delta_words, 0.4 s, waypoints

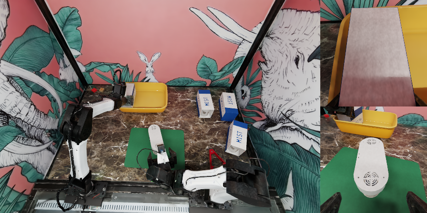R -1 771 288, -19 41 89, 98 -1 21, 95. L -234 798 667, 3 71 70, 100 0 -5, 79. Camera 878, 0 80 60, 100 0 0

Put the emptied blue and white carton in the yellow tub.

R right 0 L down 2 near 2 tipnear 1 open 13
